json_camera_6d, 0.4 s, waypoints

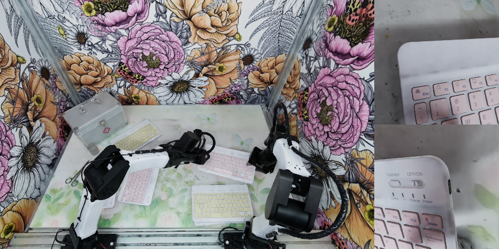R 283 179 862, -22 48 85, 83 55 -9, 40. L 79 147 934, 62 16 77, 76 8 -64, 41. Camera 877, 0 -65 -76
{"right": {"position": [0.283, 0.179, 0.862], "rotation": [0.507, -0.688, 0.518, 0.833, 0.546, -0.090], "gripper": 0.040}, "left": {"position": [0.079, 0.147, 0.934], "rotation": [0.165, -0.984, 0.067, 0.764, 0.085, -0.639], "gripper": 0.041}}

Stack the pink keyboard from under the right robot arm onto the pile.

{"right": {"position": [0.252, 0.209, 0.833], "rotation": [0.335, -0.714, 0.614, 0.859, 0.500, 0.113], "gripper": 0.040}, "left": {"position": [0.084, 0.143, 0.867], "rotation": [-0.024, -0.999, -0.021, 0.786, -0.006, -0.618], "gripper": 0.040}}
